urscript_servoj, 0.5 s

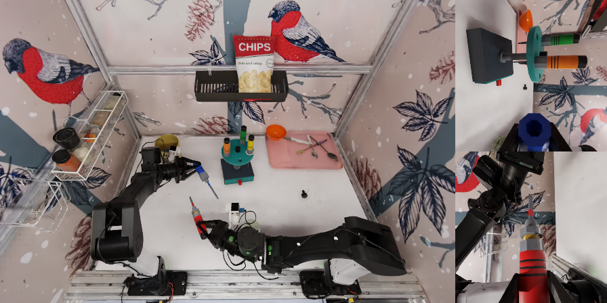R joints 82 89 42 40 19 87, 126 141 214, 46 88 -12, 2 -15 -99, 26. L joints 4 89 54 -3 66 -48, 378 181 197, 39 -88 -27, 2 -29 96, 26. Camera -131 57 885, 65 0 -76, 0 -100 0
servoj([1.4261, 1.5533, 0.7331, 0.6953, 0.3268, 1.5216]) # right
rq_move(176) # right
servoj([0.0768, 1.5607, 0.9507, -0.0602, 1.1508, -0.8342]) # left
rq_move(176) # left

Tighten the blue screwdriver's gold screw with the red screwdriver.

rq_move(255) # right
servoj([-0.0519, 1.6216, 1.0323, 0.2433, 1.1478, -0.6060]) # left
rq_move(255) # left
